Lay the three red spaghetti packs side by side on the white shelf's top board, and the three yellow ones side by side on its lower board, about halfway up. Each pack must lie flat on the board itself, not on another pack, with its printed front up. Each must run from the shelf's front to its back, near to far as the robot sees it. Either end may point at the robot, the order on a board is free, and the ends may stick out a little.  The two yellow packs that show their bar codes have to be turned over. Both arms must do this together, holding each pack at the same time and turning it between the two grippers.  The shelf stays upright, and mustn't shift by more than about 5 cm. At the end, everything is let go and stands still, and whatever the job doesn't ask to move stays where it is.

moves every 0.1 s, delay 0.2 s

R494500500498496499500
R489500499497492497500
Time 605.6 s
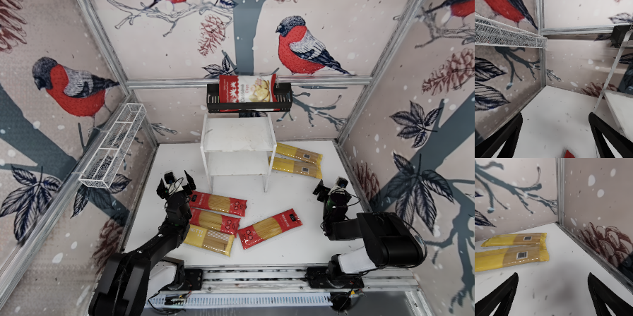C550 R610697373535521591592509463095 L435671373461503592592500539094

R480500498495485495500
R473500497494480493500
R468503495492476492500
R466507494490474491500
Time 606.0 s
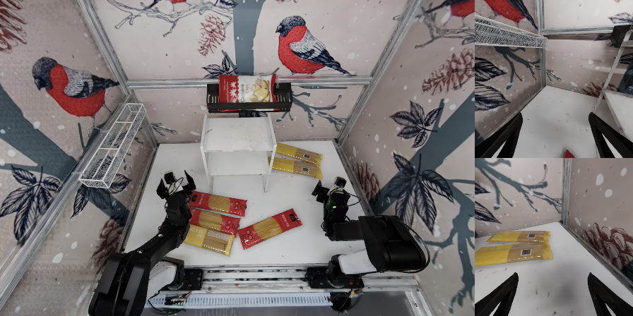C550 R606696373526523594596506472095 L435671373461503592592500539094

R465509493489473490500
R464511491489473490500
R464512490489473490500
R464511490489472490500
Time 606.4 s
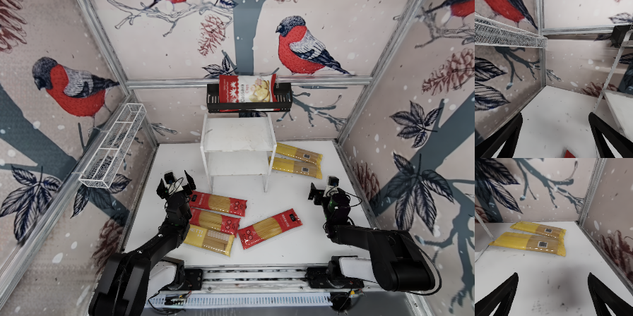C550 R597696372505529596600497496095 L435671373461503592592500539094

R464508490490472490500
R465505491491472491500
R465502490492472491500
R465503488492471491500
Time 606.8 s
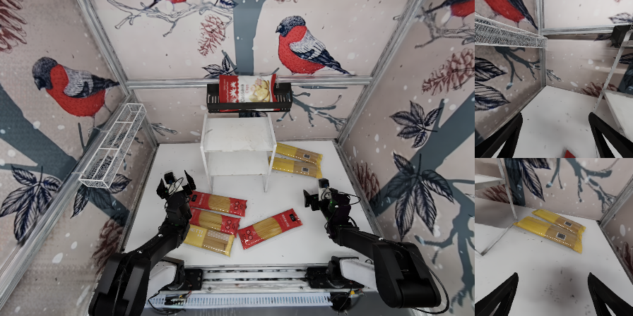C550 R586699368481540590596488525095 L435671373461503592592500539094

R466503486492471492500
R466504485492471492500
R466503483492471492500
R466503481492471492500
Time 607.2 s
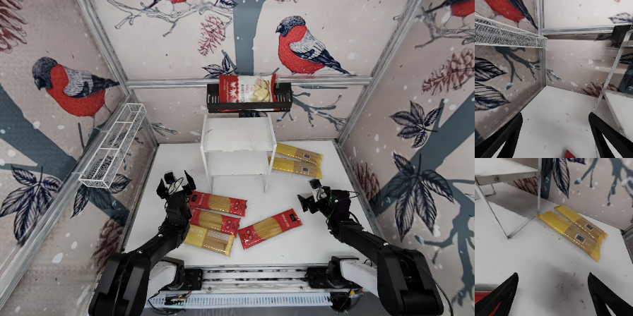C550 R577700365463549579585484550095 L435671373461503592592500539094

R466503479492470493500
R467503477492470493500
R469505475491470493500
R469507474490470493500
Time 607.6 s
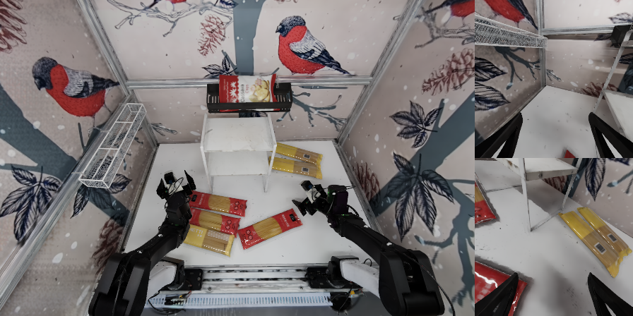C550 R570700362450556566570482569095 L435671373461503592592500539094

R470508472490470494500
R471507471490470494500
R472507469490470494500
R473506468490471494500
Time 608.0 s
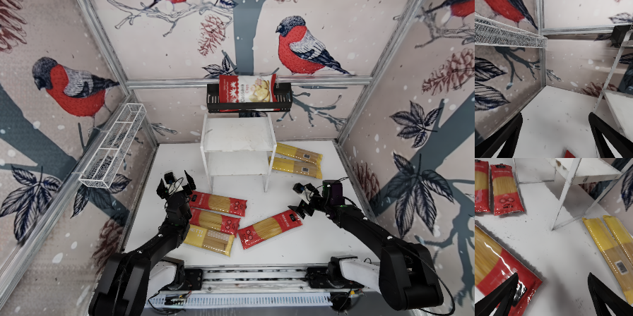C550 R562701357440565546548483586095 L435671373461503592592500539094

R475506467490471495500
R476507466489471495500
R478507466489471495500
R478507465488471496500
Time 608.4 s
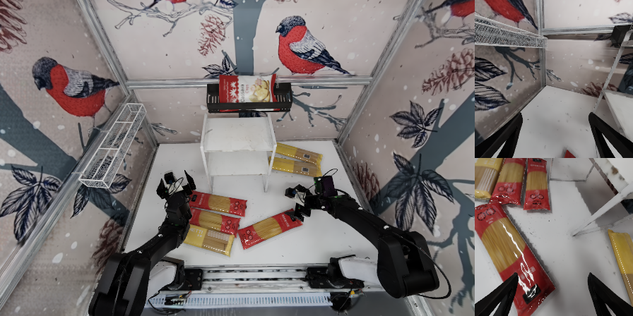C550 R553703351435573522518486597095 L435671373461503592592500539094

R480508464488471496500
R481508464488472496500
R487506469490479498500
R490505472490482498500
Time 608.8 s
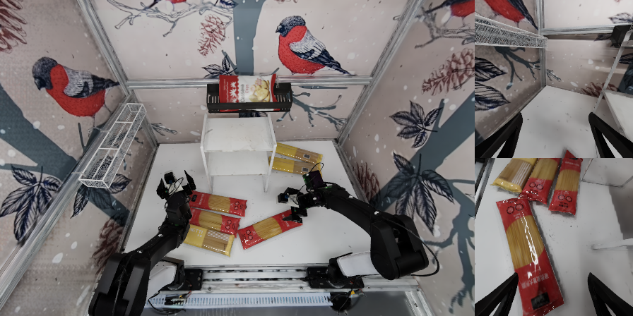C550 R547705344437578500491493599095 L435671373461503592592500539094

R492505474491484499500
R491505476491485499500
R492505477491486499500
R495503480491490499500
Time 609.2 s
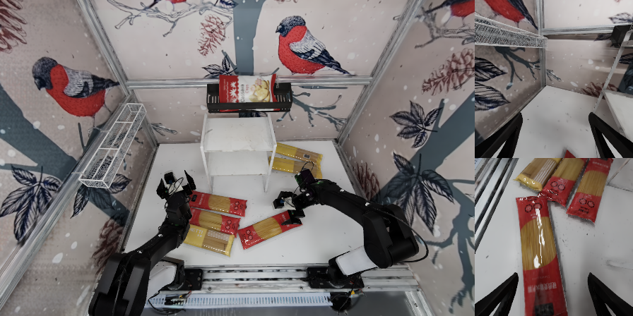C550 R544707341440579490477495597095 L435671373461503592592500539094

R496502482492492499500
R496503482492493499500
R496504481492492499500
R496506481491492499500
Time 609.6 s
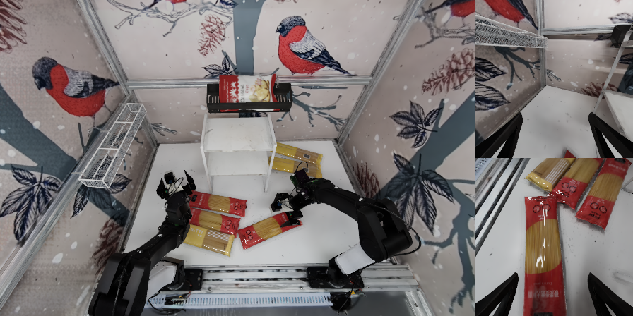C550 R542708339442580483469497595095 L435671373461503592592500539094

R498504483492494499500
R499501485492496499500
R500499487493497500500
R500499487493498500500
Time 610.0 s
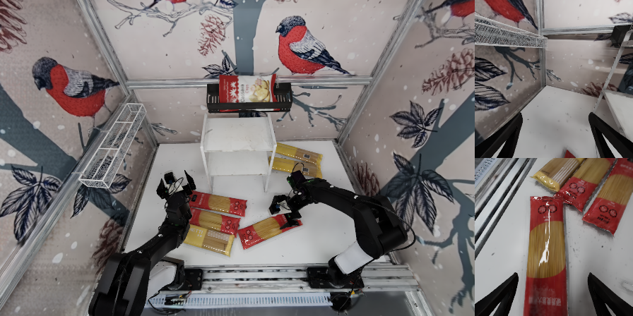C550 R541710338444580480464499593095 L435671373461503592592500539094

R501500487493498499500
R501500487492498499500
R501500488493499500500
R500499491495499500500
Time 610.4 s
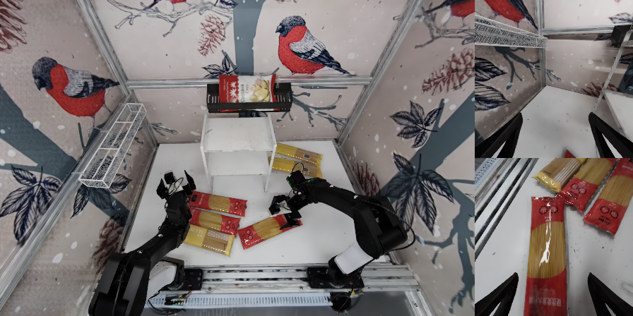C550 R542710337445580477463501593095 L435671373461503592592500539094

R500498493497500501500
R500499496
R500499498
hold
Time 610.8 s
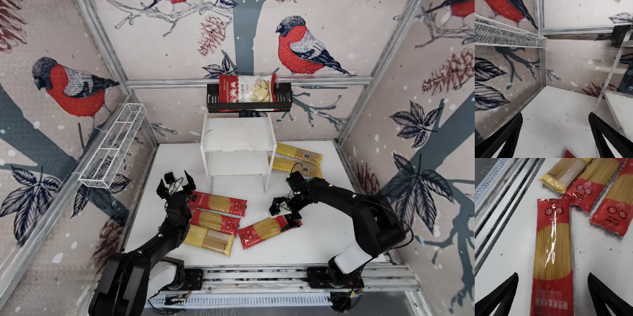C550 R542709335445579474463504593095 L435671373461503592592500539094

hold
hold
R497509499
R493518498
R490526497
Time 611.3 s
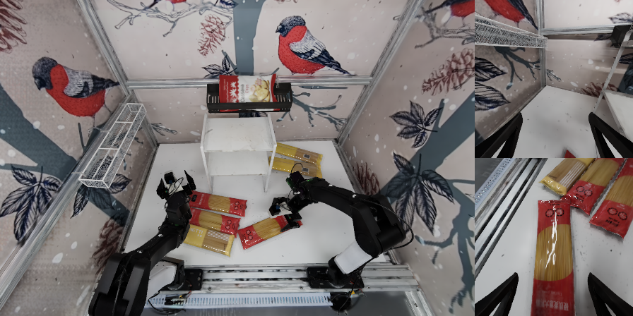C550 R541710335444579474463505593095 L435671373461503592592500539094

R487530499
R488529502
R488526504
R489522506
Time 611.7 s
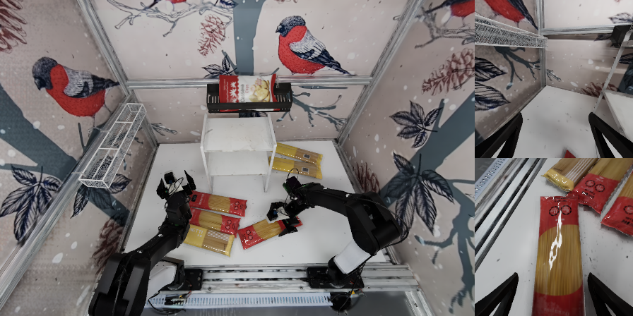C550 R539718331445579471461506592095 L435671373461503592592500539094

R491520506
R492519504
R493519502
R494514503
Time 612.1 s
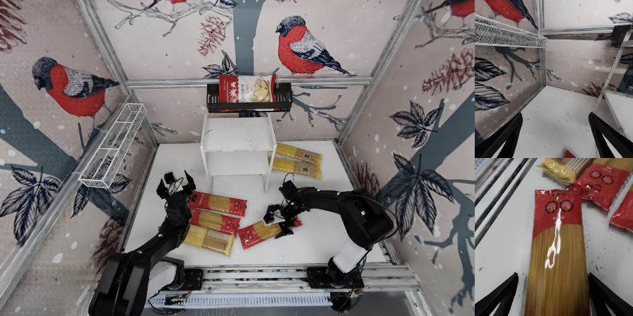C550 R536724331445579473461505592095 L435671373461503592592500539094

R496509505
R498506505501502499460
R499505503500502499460
R500505503500502498460
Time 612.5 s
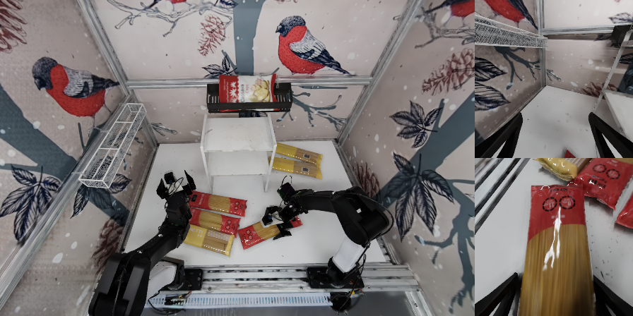C550 R535725332444578473461504592082 L435671373461503592592500539094

R500505503500502498460
R500505503500501498460
R501505502499501498460
R501505502
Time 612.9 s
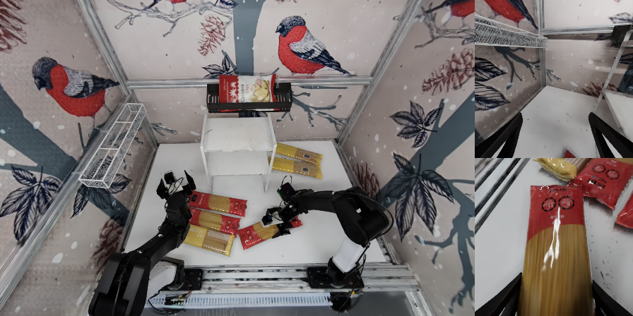C550 R535725331444578473462504592080 L435671373461503592592500539094

R501505501
R499492502500501500490
R496479504501501502490
R493464505502500504490
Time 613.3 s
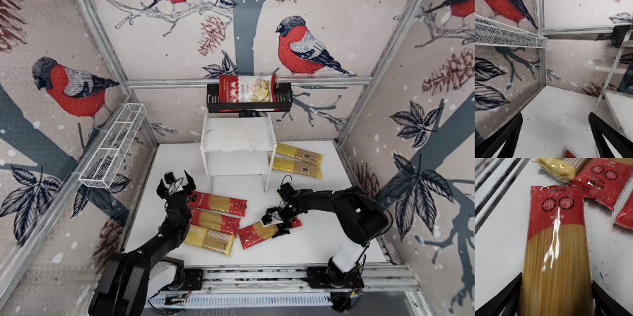C550 R535725332443578473462504592080 L435671373461503592592500539094

R490450507503500507490
R489451508504499508490
R490453508505499509490 L506504499499505496500
R493459505503499508490 L512509497498509491500
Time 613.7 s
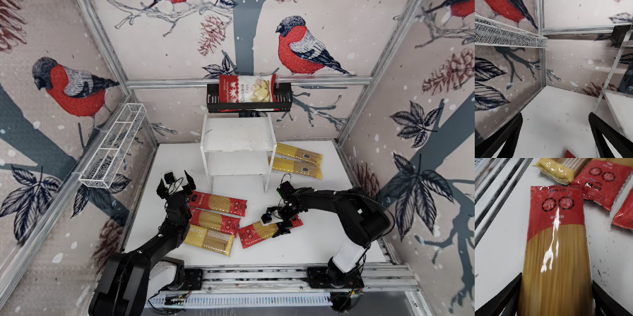C550 R534719333444579474463505593080 L435671373461504592592500539094

R495460503502499507490 L519513496497514486500
R495457505503500508490 L524517494495518483500
R494454509504500509490 L528521494493520481500
R494454510505500509490 L530524494492521480500
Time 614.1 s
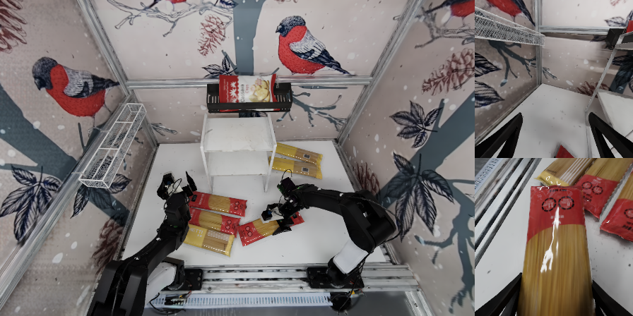C550 R535715332445579472463507593080 L440672371472508596595489528094

R495455511504500508490 L531524494491521480500
R496456511504501508490 L531524493490521480500
R497456511504501508490 L533521493491522480500
R497456511504501508490 L533518492491521479500
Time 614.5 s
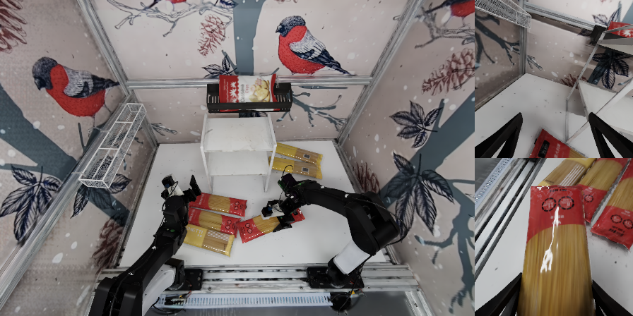C550 R535710334445579473464507593080 L448676369493517598595472512094

R497456511504501508490 L535516491490521479500
R496456511505501509490 L535513490490521479500
R496456511505501509490 L535509489491521479500
R497455511505501508490 L535506489491521479500
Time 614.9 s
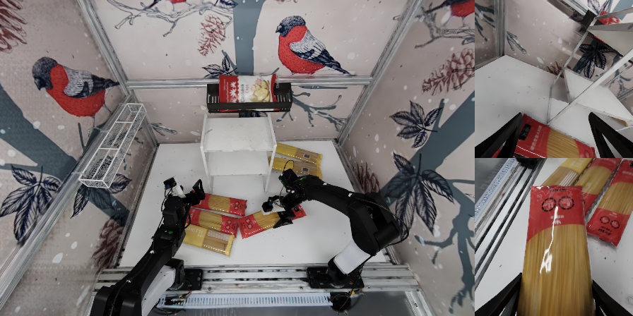C550 R535705337444579474466507594080 L458681366515525596589454498094

R496454511505501508490 L536502488491521479500
R496454511505501508490 L536499488491521479500
R497456510504501508490 L535496487492521479477
R498457509504502508490 L535493487492520479477
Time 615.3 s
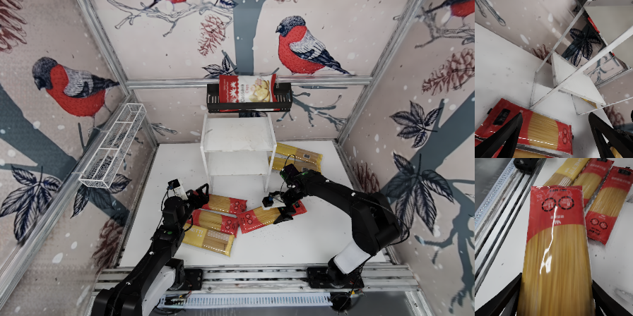C550 R535700339444579475467507594080 L466683363534529589578439490094

R498458509504502508490 L534490486492520480487
R498459509503502507490 L534488485492521480500
R497458509503501507490 L534486484492521480500
R497458509504501507490 L533484484492521480500
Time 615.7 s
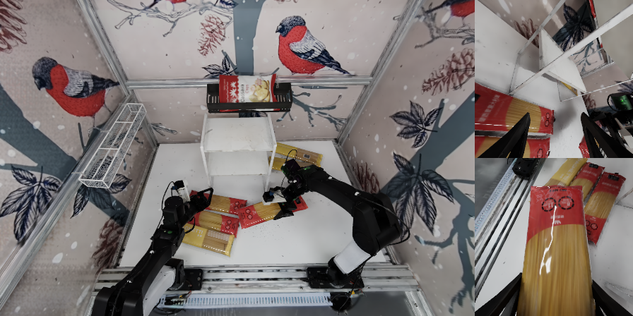C550 R535695342443579476469507595080 L474684358554530579563424486072

R497461509503502507490 L532480484493521480500
R497464508502502506490 L531476483494521479500
R497465508502502506490 L531473483494522479500
R496465509502502506490 L530471481494522480500
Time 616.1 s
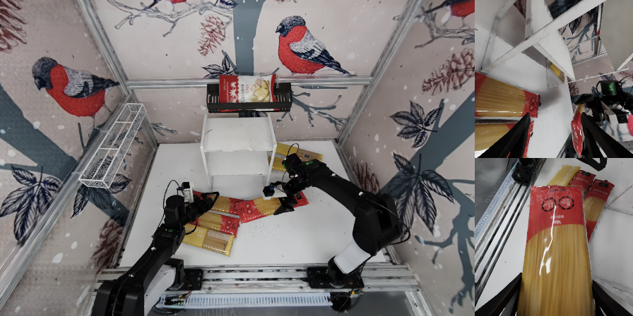C550 R534689345442578478471506595080 L483683352573527563543410489072

R495466509502501506490 L529471480494522481500
R495467509502501506490 L526470480495521482500
R495471507503501506490 L521473484498518486500
R495473505503501506490 L518475485498516488500
